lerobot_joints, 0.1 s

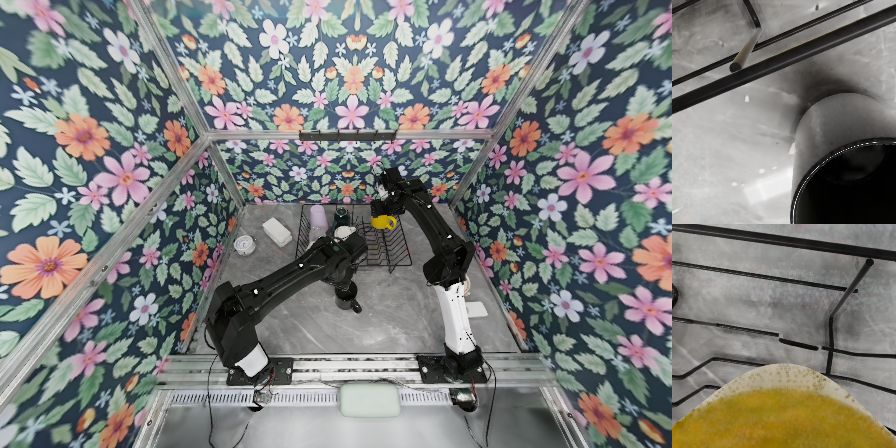R joints 19 138 147 -73 5 9, 532 -136 170, 45 7 -89, 17 -99 0, 83. L joints -49 97 85 -69 -7 -27, 244 61 142, 19 -3 -98, -37 -93 -5, 38. Camera -48 64 801, 63 0 -77, -1 -100 0
{"right_j1.pos": 19.3, "right_j2.pos": 137.8, "right_j3.pos": 147.4, "right_j4.pos": -73.0, "right_j5.pos": 4.6, "right_j6.pos": 8.9, "right_grip.pos": 87, "left_j1.pos": -48.6, "left_j2.pos": 97.0, "left_j3.pos": 85.0, "left_j4.pos": -69.1, "left_j5.pos": -6.6, "left_j6.pos": -26.5, "left_grip.pos": 40}

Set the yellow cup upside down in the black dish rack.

{"right_j1.pos": 18.9, "right_j2.pos": 137.8, "right_j3.pos": 147.8, "right_j4.pos": -72.8, "right_j5.pos": 4.4, "right_j6.pos": 8.4, "right_grip.pos": 44, "left_j1.pos": -49.0, "left_j2.pos": 96.6, "left_j3.pos": 81.6, "left_j4.pos": -66.2, "left_j5.pos": -6.6, "left_j6.pos": -27.0, "left_grip.pos": 41}
